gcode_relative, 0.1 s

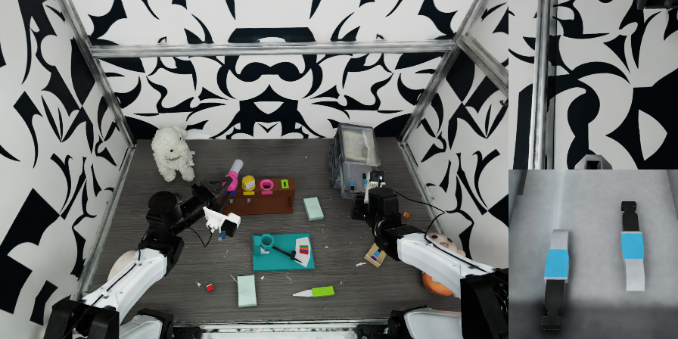R 367 -277 133, 83 -10 -54, -12 -99 0, 40. L 324 132 265, 66 -75 -1, 3 4 -100, 40. Camera -124 68 889, 63 -1 -78, -1 -100 0

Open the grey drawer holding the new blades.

T1 G91 G1 X-6.0 Y-0.1 Z3.1 A-0.3 B1.4 C0.0 S41.8
T2 G91 G1 X0.0 Y0.0 Z0.0 A0.0 B0.0 C0.0 S0.0
